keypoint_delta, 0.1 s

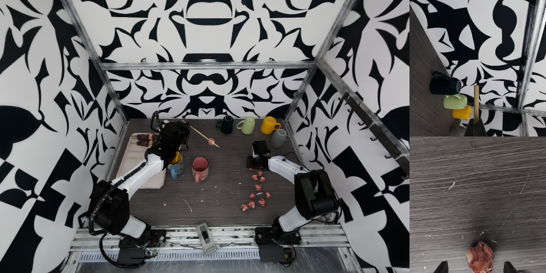R 279 860 487, -2 90 44, 100 4 -5, 52. L -76 631 573, 31 25 92, 18 -96 21, 3. Camera 909, 1 78 62, 100 -1 0

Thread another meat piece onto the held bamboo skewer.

R502503503504507491513500491 L500500500499504499501496501
